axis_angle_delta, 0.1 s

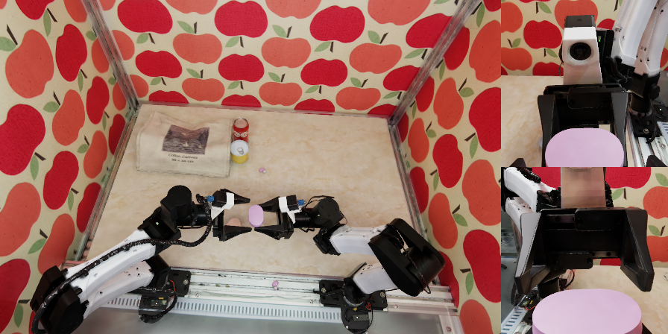R 141 4 208, -11 99 10, 99 11 0, 58. L 135 39 238, 11 -99 -9, -99 -11 -1, 77. Camera -182 24 974, 54 1 -84, 6 -100 2

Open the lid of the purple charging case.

right rotation: -0.38 0.02 0.92 0.1; gripper: 4.5
left position: 0.5 -1.7 0.5; rotation: -0.24 -0.86 0.45 1.7; gripper: 7.8
